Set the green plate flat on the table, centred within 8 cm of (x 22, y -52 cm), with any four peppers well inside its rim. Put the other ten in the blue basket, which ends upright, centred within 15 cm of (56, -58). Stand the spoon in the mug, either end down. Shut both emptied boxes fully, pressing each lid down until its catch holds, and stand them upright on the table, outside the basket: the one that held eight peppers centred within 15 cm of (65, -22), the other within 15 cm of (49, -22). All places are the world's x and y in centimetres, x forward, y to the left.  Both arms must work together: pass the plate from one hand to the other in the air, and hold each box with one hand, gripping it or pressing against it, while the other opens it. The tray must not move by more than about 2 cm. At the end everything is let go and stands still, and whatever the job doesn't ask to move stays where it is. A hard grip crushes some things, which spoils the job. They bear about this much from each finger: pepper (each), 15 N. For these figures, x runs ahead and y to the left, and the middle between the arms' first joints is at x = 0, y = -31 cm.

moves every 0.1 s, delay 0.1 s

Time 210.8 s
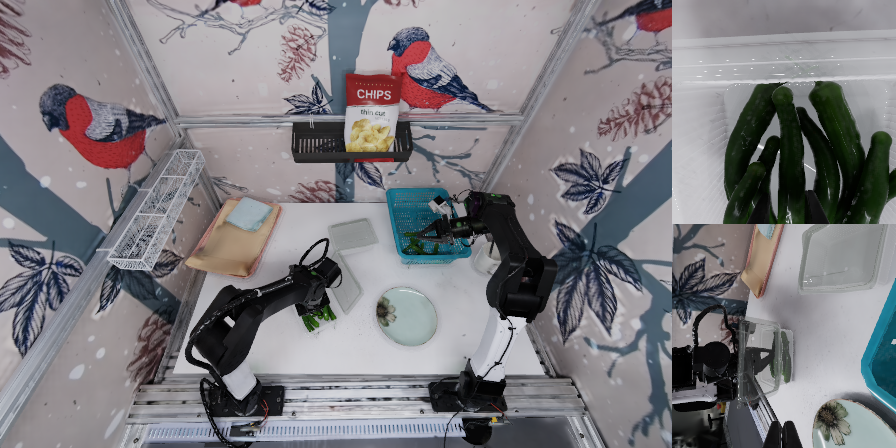C550 R562667375411546507546586523000 L478716339489598519591502542021

L502501501
L501501500
hold
hold
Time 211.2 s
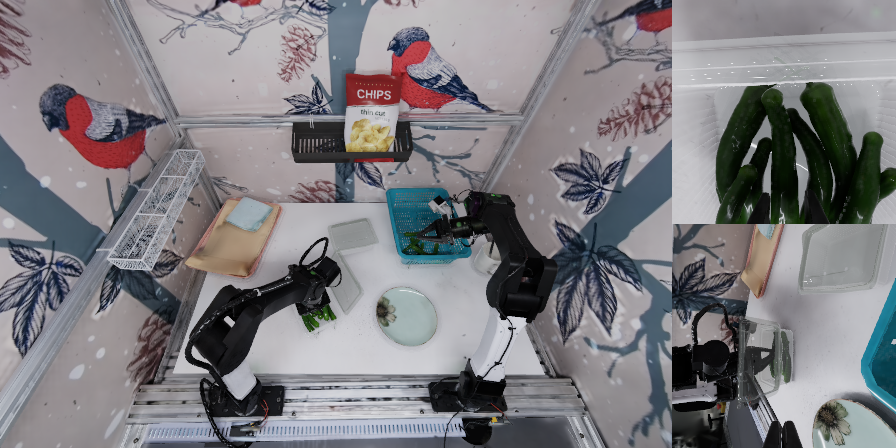C550 R562667375411546507546586523000 L479716339492598519591500541021

hold
hold
L499505500
L499510500
L499515500
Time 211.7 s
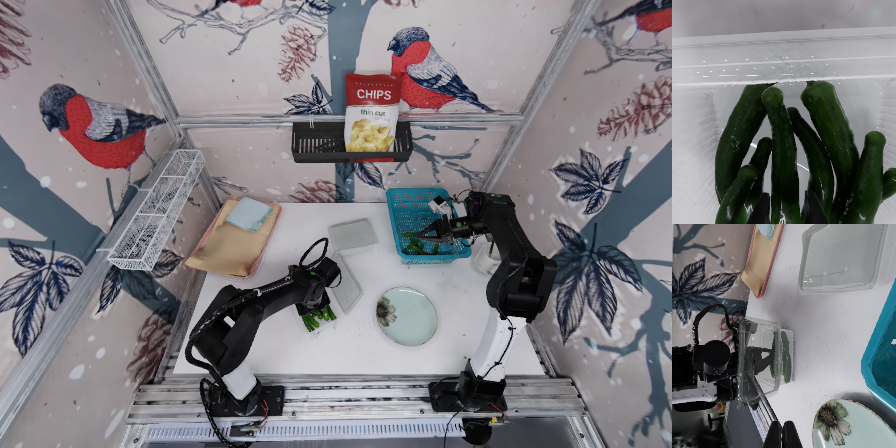C550 R562667375411546507546586523000 L479717339492598519591500541021

L500518501
L500513502500500500495
L500507502500500500495
L500503501500500500495
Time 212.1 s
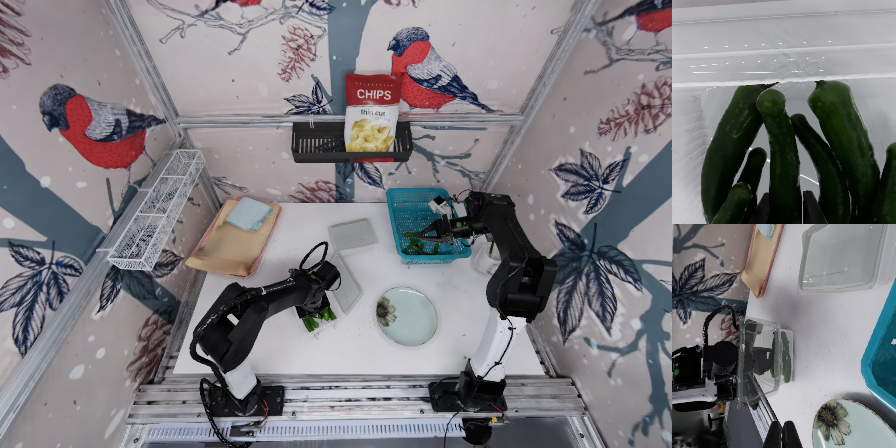C550 R562667375411546507546586523000 L479721339492598519591500541018

L500504500500500500495
L500503500500500500495
L500504500
L500503500
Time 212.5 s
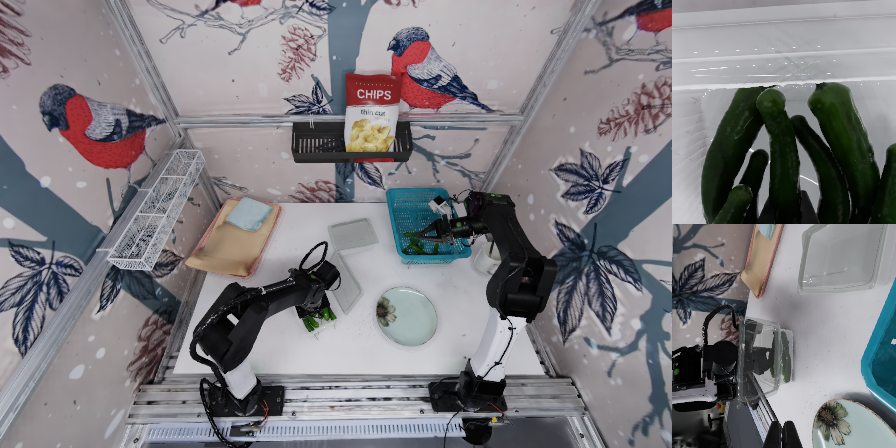C550 R562667375411546507546586523000 L479721339492598519591500541012

L500503500
L500503500
L500503500
L500503500
L500503500
L500503500
L500503500
L500503500
L500503500
L500503500
L500503500
L500503500
L500490500
L500477500
L500461500
L501446501
L501433502
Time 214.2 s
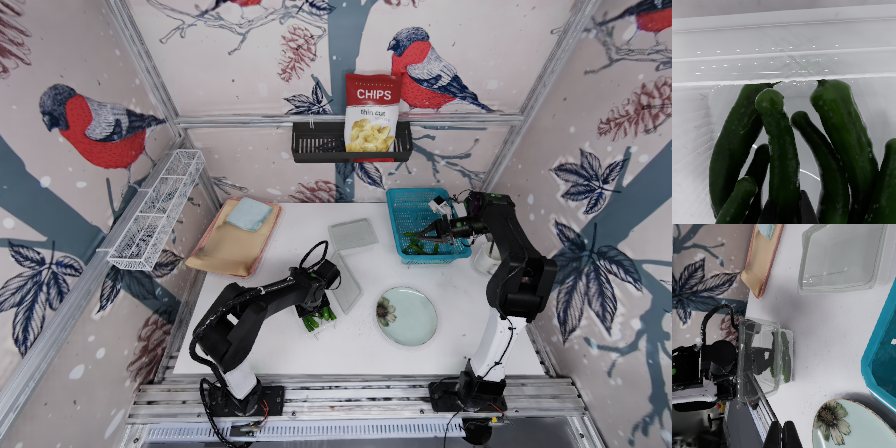C550 R562667375411546507546586523000 L479718339491598518591501541012

L499428500
L496447496
L494467492
L492483490497500503500
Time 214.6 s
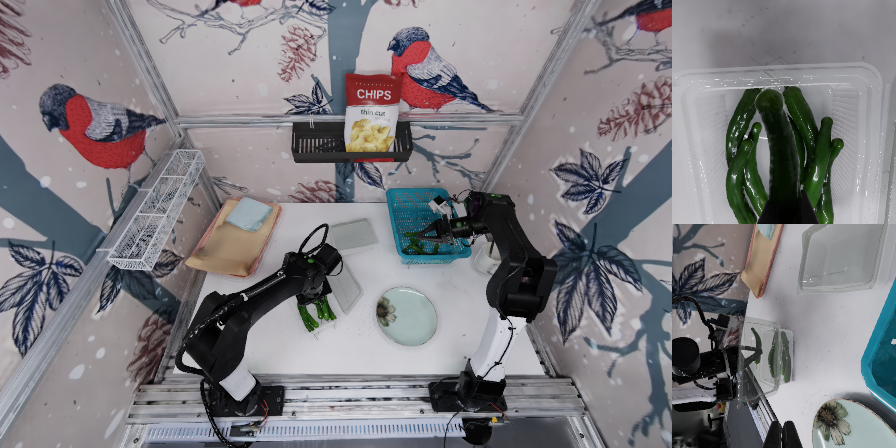C550 R562667375411546507546586523000 L480702341493598521591498541012

L494486493
L497485497
L499485499
L500486501
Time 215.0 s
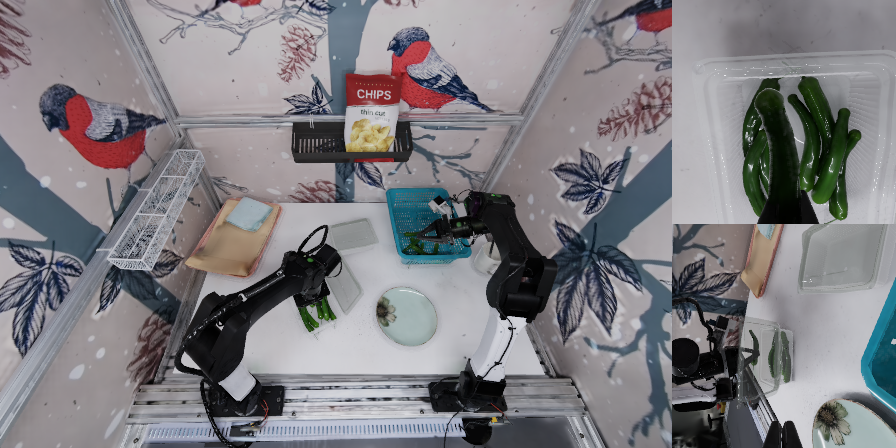C550 R562667375411546507546586523000 L479701339491598517591502541012

L500489501
L500493500
L500497500
hold
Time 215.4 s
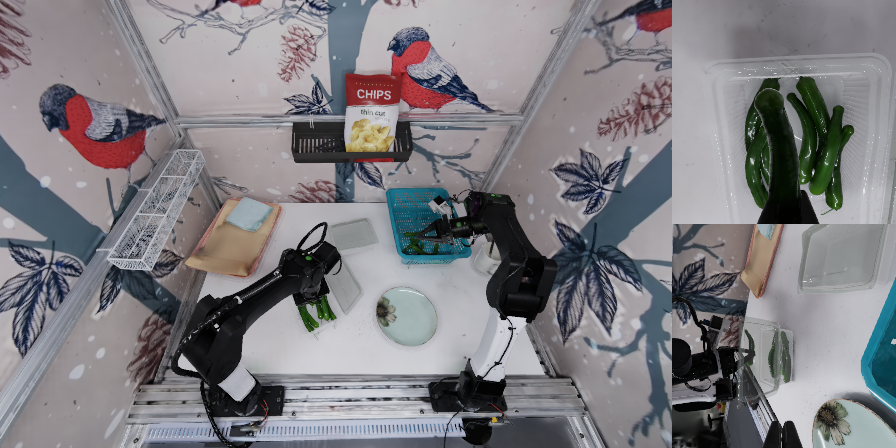C550 R562667375411546507546586523000 L479698339491598518591501541012

hold
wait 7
L513480500503500497500
L525459499505500494500
L535442497507499492500
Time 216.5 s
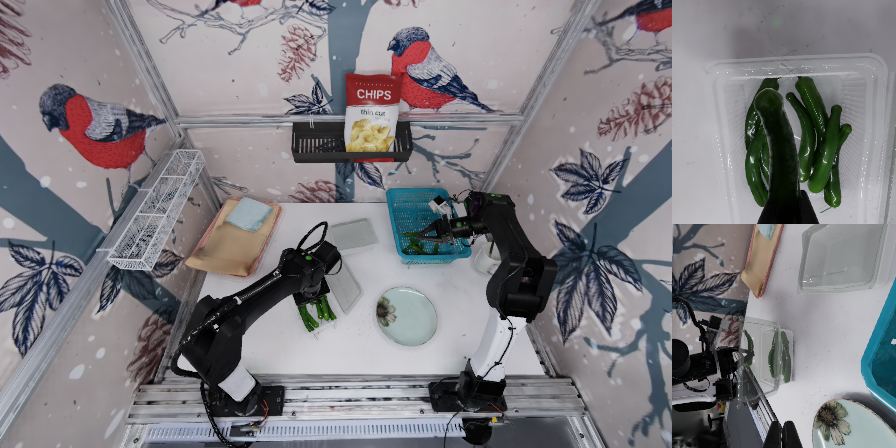C550 R562667375411546507546586523000 L480695339493598520592499540012

L535437494507498491500
L531440489504497493500
L528444488503497494500
L529460489501497496500
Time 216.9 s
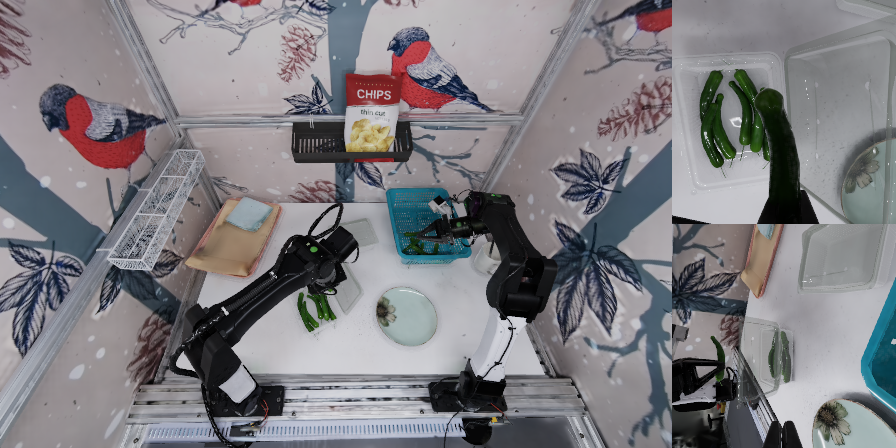C550 R562667375411546507546586523000 L496669340508594533591480537012

L530480490499497498500
L532493490497497499500
L522501493497497500500
L526503495498497498500
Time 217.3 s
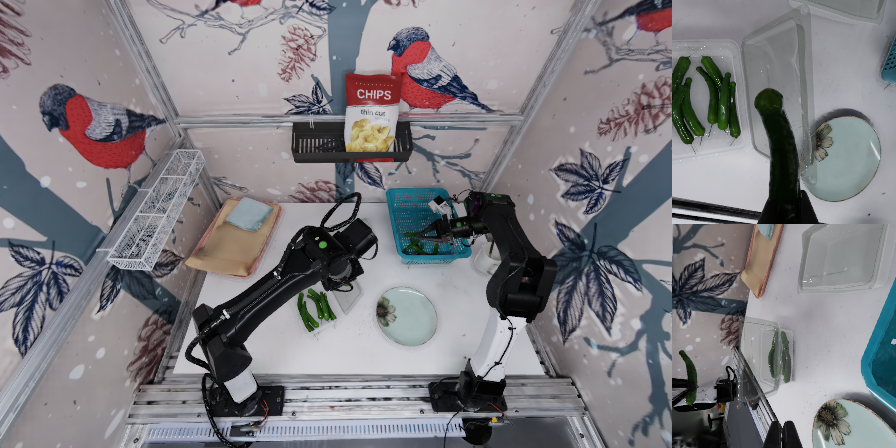C550 R562667375411546507546586523000 L506661337513593535590474536012

L531506495499497497500
L541508497500497495500
L535510497500498496500
L537509499501497495500
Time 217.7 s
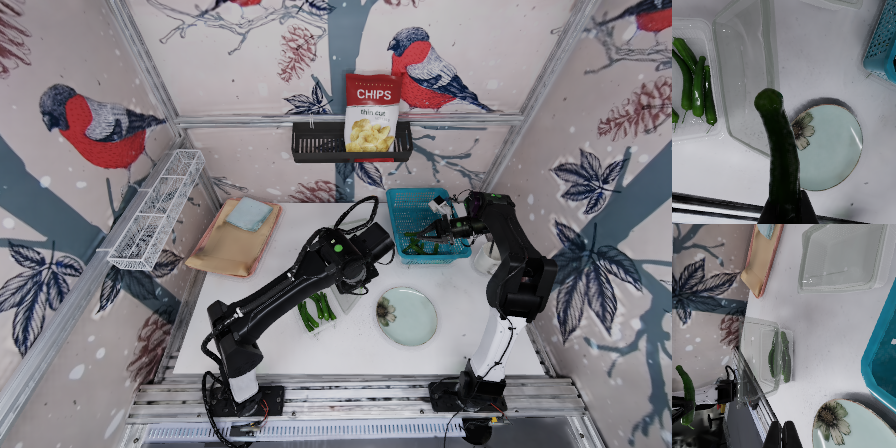C550 R562667375411546507546586523000 L517661334517592535588470536012

L541506501502497494500
L549505501502498492500
L540507501501498494500
L539511500501498495500
